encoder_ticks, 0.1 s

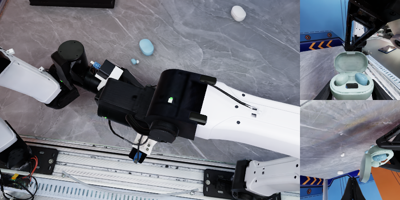R joints 80 80 74 -77 32 -81, 129 -70 192, 54 2 -84, 30 93 22, 0. L joints -37 98 25 70 72 5, 150 -10 146, -32 -95 -2, -95 32 -3, 58. Camera -99 -70 701, 42 5 -91, 13 -99 0
2956,2955,2894,1173,2408,1125,0,1628,3164,2327,2843,2862,2102,58

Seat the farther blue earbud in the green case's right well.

2950,2942,2863,1201,2408,1113,0,1628,3164,2327,2843,2862,2102,46
